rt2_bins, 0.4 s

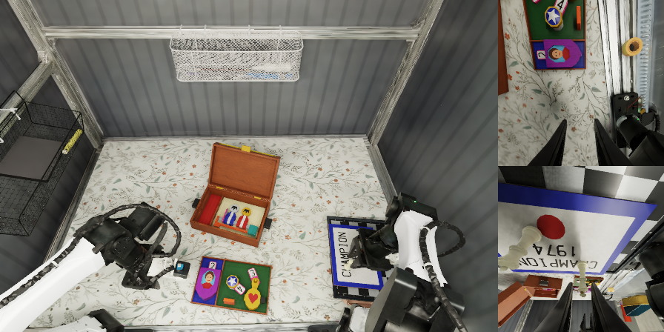R 170 -334 115, 0 34 -94, -100 1 0, 28. L 127 181 133, -4 -20 -98, -99 17 1, 40. Camera -122 -49 882, 63 -1 -77, -2 -100 0

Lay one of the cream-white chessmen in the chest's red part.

0 128 128 128 128 128 128 205 128 128 128 128 128 128 152
